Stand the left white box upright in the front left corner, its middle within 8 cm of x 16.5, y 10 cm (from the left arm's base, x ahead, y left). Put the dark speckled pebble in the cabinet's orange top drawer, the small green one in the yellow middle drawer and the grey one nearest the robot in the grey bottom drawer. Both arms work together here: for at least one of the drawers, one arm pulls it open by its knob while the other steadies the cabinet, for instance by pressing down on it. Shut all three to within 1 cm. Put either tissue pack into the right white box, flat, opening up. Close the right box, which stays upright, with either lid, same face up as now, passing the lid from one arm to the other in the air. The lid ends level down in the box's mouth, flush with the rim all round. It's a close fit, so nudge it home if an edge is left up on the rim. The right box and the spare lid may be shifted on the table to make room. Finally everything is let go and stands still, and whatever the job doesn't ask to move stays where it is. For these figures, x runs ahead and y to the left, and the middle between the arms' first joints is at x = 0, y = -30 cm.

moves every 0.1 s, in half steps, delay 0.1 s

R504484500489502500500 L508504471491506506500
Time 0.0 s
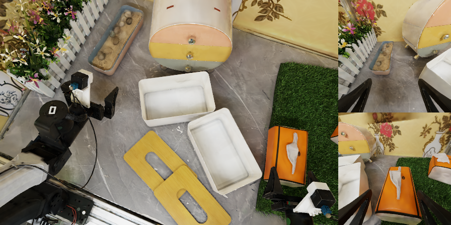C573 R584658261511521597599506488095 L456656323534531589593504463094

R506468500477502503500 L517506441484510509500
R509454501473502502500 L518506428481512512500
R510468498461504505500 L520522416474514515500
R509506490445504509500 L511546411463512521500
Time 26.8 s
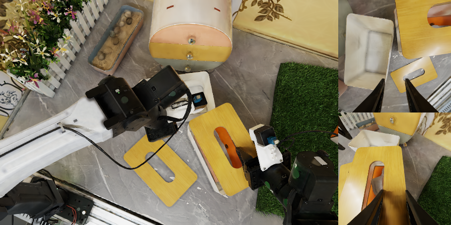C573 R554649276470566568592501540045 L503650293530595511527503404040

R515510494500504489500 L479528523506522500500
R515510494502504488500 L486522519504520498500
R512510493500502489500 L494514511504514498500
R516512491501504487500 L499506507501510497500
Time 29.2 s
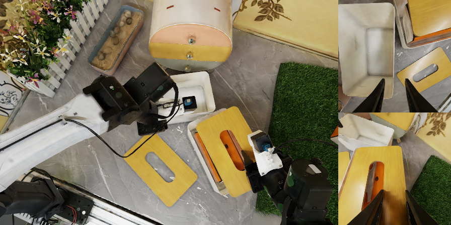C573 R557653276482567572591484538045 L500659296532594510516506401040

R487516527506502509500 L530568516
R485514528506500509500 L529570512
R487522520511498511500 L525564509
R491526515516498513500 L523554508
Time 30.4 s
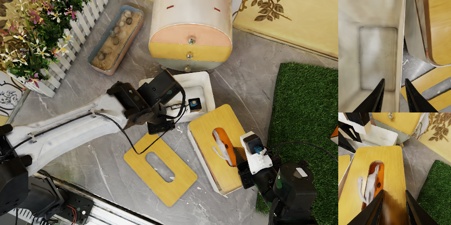C573 R554658277477560577591485539045 L504671299532594511517505402040

R494496490 L502504499
R494498485
R492504481
R495506487
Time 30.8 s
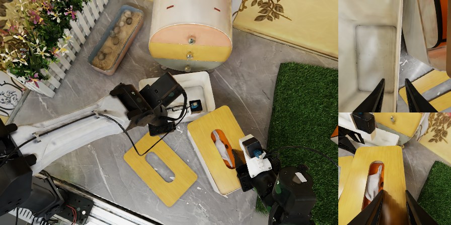C573 R553656276477558578591484539045 L505672299531594511518505402040

R496508491495502504500
R497510493495502504500
R497510493495502504500
R498510494495502504500
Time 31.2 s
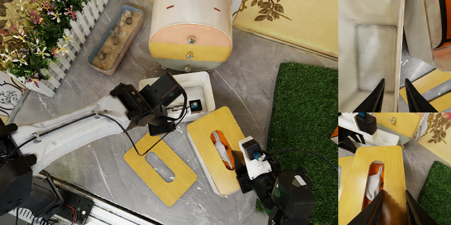C573 R553656275477558578591484538045 L504672299531594511518506402040

R498510494495502504500
R498510494495500504500
R498508494
R498508494
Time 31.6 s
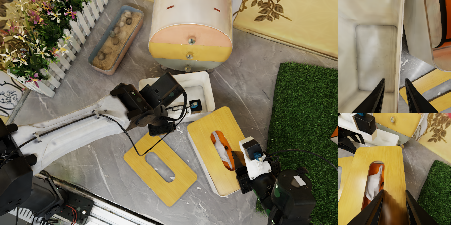C573 R553657275477558578592486537045 L504672299531594511518506402040

R498506496
R498506496
R498504496
R498504496
R498504496
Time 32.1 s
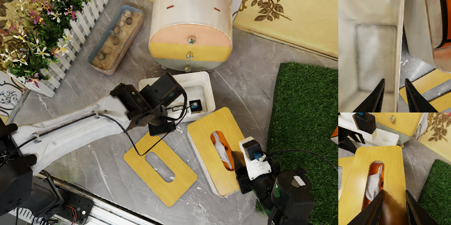C573 R552657275477559578592487538045 L504672299531594511518506402040

R499504498
hold
hold
hold
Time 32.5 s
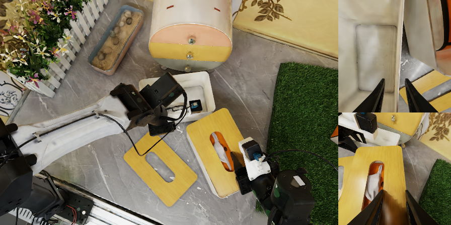C573 R552657274476559577592487538045 L504672299531594511518506402040

hold
R502502499497502497500 L500498500500500500494
R500504500491502495500 L500498500500500500494
R502506499489504494500 L500500500500500500488
R500500504488504492500 L500500500500500500488
R499488509490506491500 L500500500500500500488
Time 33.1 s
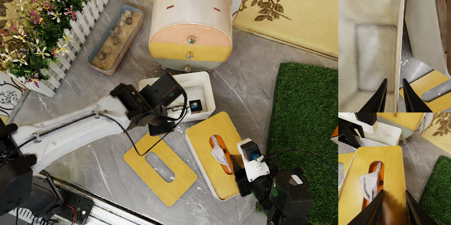C573 R552659273477564574591489539045 L504672299531594511518506402025

R501484508487506490500 L500498500500500500488
R502484506487508490500 L500500500500500500488
R502484506487508490500 L500500500500500500491
R504488505493508492500 L500500500500500500494
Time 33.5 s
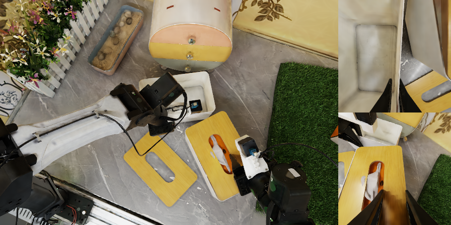C573 R551657273480569570591487539045 L504672299531594511518506402008

R505492507495506493500
R501494502498508496500
R496494500498510496500
R496494500498510496500
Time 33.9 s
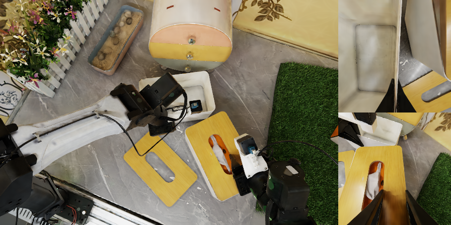C573 R551657272481570569592488537045 L505672299531594511518506402003

R498498501501506497500
R503502501504504500500
R503506501507502501500
R503508501510502504500
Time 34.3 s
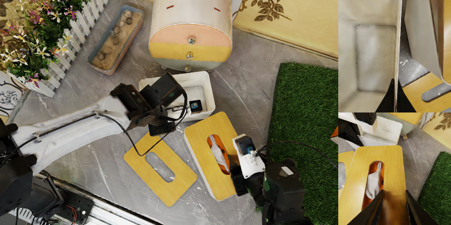C573 R550658272482569570593488536045 L505672299531594511518506402003

R500506500505502502500
R497502497
hold
hold
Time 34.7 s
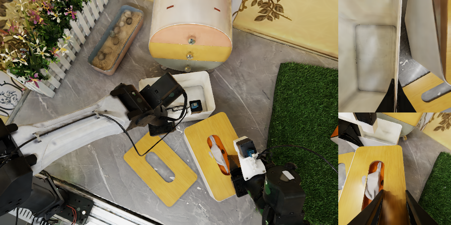C573 R550658272481568571593489536045 L505672299531594511518506402003

hold
hold
hold
hold
hold
